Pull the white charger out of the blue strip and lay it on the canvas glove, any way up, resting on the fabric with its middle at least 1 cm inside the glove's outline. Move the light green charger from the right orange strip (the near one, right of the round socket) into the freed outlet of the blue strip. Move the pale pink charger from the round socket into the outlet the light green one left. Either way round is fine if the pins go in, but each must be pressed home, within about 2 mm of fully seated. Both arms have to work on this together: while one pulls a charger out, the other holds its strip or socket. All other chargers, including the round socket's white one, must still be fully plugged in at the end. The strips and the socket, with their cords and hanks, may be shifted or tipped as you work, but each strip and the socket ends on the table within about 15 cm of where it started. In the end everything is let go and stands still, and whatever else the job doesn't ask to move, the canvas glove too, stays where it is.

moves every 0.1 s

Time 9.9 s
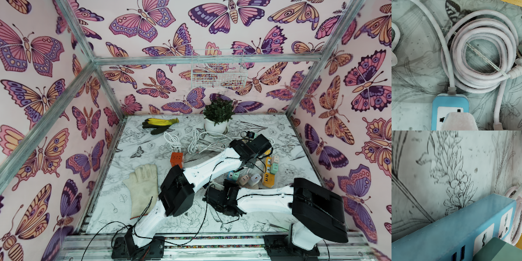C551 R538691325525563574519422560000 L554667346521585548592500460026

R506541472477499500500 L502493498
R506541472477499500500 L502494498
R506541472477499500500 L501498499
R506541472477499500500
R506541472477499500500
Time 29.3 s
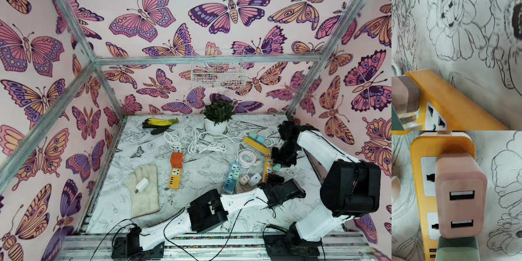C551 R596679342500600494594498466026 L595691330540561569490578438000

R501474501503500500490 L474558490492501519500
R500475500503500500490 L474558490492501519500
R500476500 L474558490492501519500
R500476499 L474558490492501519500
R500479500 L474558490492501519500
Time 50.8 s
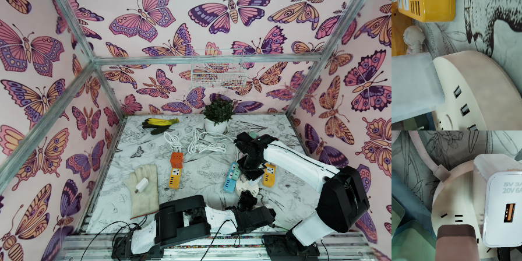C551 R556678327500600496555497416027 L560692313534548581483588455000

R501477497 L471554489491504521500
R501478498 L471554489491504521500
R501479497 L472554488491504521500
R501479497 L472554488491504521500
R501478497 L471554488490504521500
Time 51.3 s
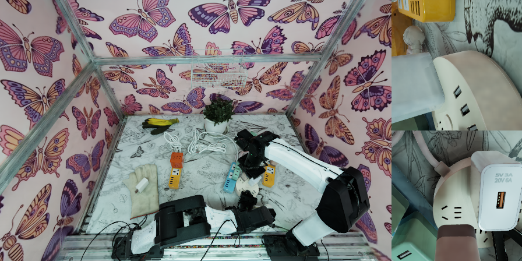C551 R556674327500600495555496416027 L560692313534548581483588455000

R501481497 L472554488491504521500
R501484497 L472554488491504521500
R501487497 L472554488491504521500
R500488498 L471554488490504521500
R500488498503500502490 L472554488491504521500
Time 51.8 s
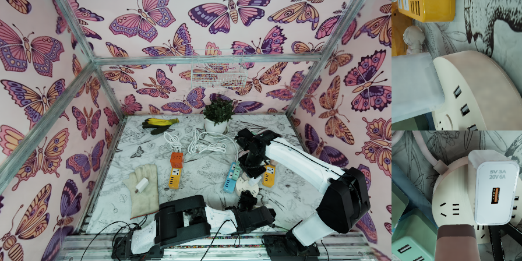C551 R556672327500600495555496416027 L560692313534548581483588455000

R500487499503500502490 L471554489491504521500
R500489499502500502490 L471554488491504521500
R499493499 L472554488490504521500
L472554488490504521500
L471554488491504521500
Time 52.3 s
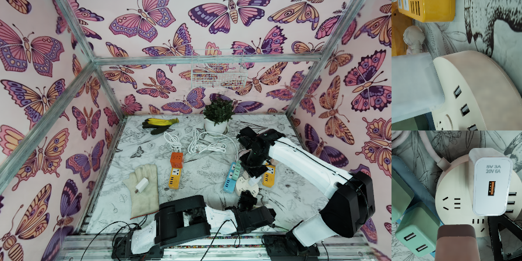C551 R556669327499600498555499416027 L560692313534548581483588455000

L471554488491504521500
L472554488490504521500
L472554489491504521500
L471554488491504521500
L472554488491504521500
L476539490492503517500
L480525492493503514500
L483515493494502512500
L487501495495502509500
L491487496497501505500
L495477497498501502500
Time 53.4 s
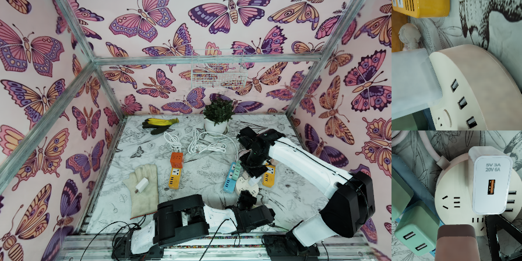C551 R556669327498600497555499416027 L558692313533551579478586453000

R508494505500494500490 L495466490
R515487510500487500490 L494455482
R524481514500479500490 L493444475500500496500
R528478515500473499490 L495434472501499492500
R534485511499475498490 L501441477502499489500
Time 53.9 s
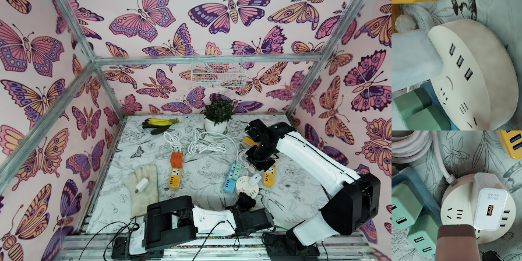C551 R563663332497600500566502425027 L553685308529557577470582451000

R538491509498479498490 L503452487503498489500
R542500508497484498490 L495456493503497489500
R542502508498487499490 L488453491504497489500
R538505510499483499490 L478445487504497488540
R535508510499479499490 L473442483504497488540
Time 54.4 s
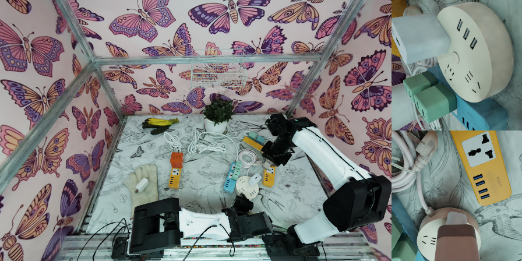C551 R580662336498600498575500434027 L547679304529558576470581450026

R531512511499473499490 L471443481504497489540
R529516513499470499490 L469447482504497489540
R519514511500475499490 L478458488504497490533
R515518509500478499490 L487467493504497491514
R514521508500481499490 L497473497503497491500
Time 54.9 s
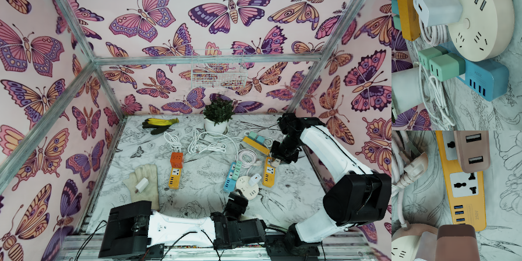C551 R589664339499600498588500453027 L538670299530557577471582451079

R513527507500485499490 L500476497503498491500
R512528506500490499490 L501475497503498490500
R508526506500494499490 L502474497503498490500
R505519506501495499490 L502476498503498490500
R504517506501497499490 L502482499502498492500
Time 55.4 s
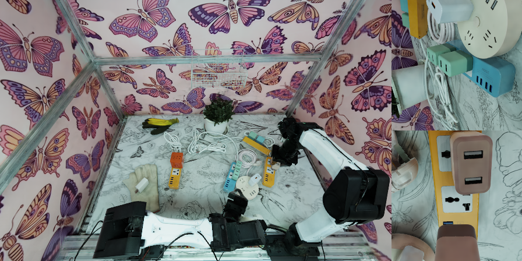C551 R592672340499600497593500463027 L538666298532554578476584452079

R504516504 L502490501502499495500
R504516503 L502497500
R504517503 L502500500
R504517503
R504517502
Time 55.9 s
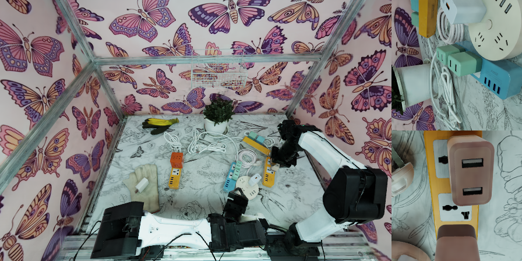C551 R593675340499600497593500463027 L538664299533551579480586453079

R503514502
R503511502
R503508502
R502508501
R502508501
R502508501
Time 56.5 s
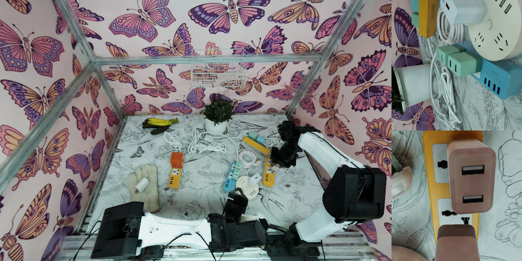C551 R593677340499600497593500464027 L538664299533551579480586453079

R502507500
R502505500
R502502500
hold
hold
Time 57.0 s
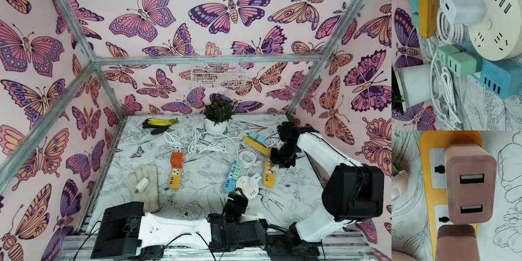C551 R594678340500600497594499465027 L538664299533551579479586453079

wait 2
R501501500
R502503500
R503504501
R504505501
R503504502
R502503501
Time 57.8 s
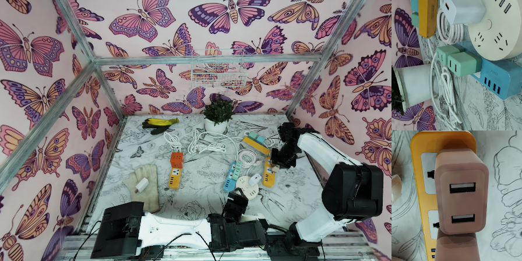C551 R595680341500600497593499464027 L538664299533551579479586453079

R501503501
R501503501
R500503501
R500503501
R500503501
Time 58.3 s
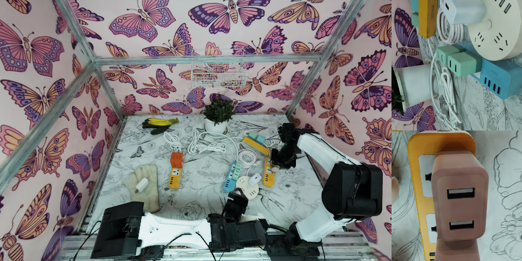C551 R595681341500600497594499465027 L538664299533551579479586453079

R500503500
R500503501
R500503500
R500504501
R500505500
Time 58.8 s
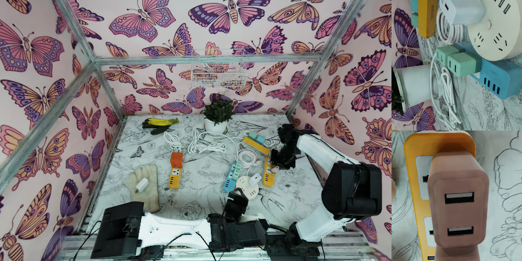C551 R596682341500600497594499465027 L538664299533551579479586453079

R499506501
R499507501
R499508502
R499508501
R499508501
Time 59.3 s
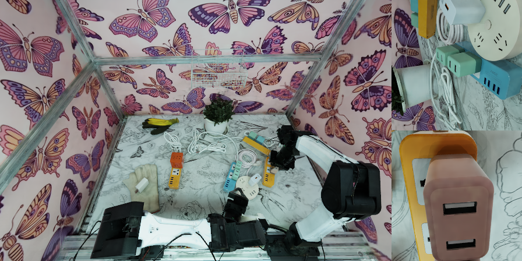C551 R596685341500600497594499465027 L538664299533551579479586453079

R499509500
R499510500
R499509501
R500500500
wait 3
R500500501500500500519
R500499501500500500519
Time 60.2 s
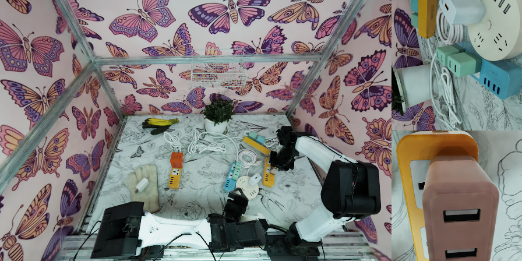C551 R596686340500600497594499465035 L538664299533551579479586453079

R500499501500500500517
hold
R500488501
R500476501
R500458502501500500536
R500443501501500500536
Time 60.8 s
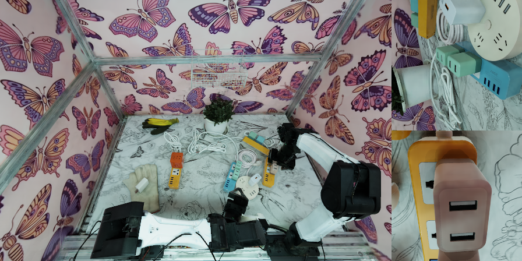C551 R596682342500600497594499465060 L538664299533551579479586453079

R500432497500500500520
R499426491
R499446487
R498468483497500500500
R498488481495500500500
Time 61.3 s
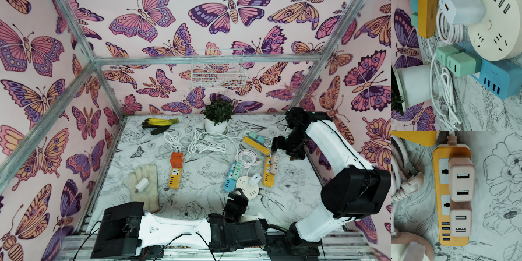C551 R596661345500600500594500465080 L538664299533551579479586453079

R498492486
R499491491
R499491493
R499492495
R500492497
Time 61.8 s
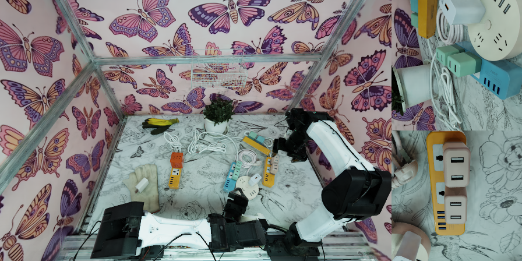C551 R596661341500600496594498465080 L538664299533551579479586453079

R500495499
R500498501
R500500502
R500500502
R500500502
R500500502
R500500502
R500500502
R500500502
hold
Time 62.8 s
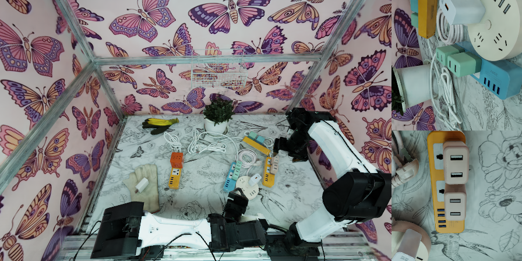C551 R596659341500600497594499465080 L538664299533551579479586453079

hold
hold
hold
hold
hold
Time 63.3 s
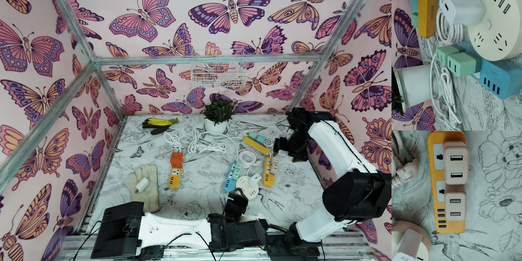C551 R596659341500600498594499465080 L538664299533551579479586453079

hold
hold
hold
hold
hold
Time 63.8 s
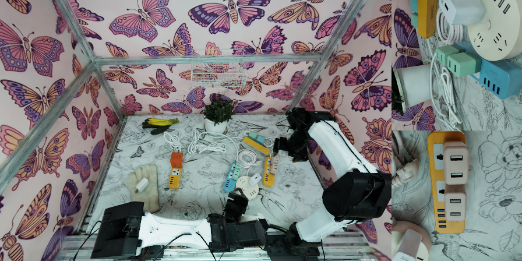C551 R596659341500600498594499465080 L538664299533551579479586453079

done
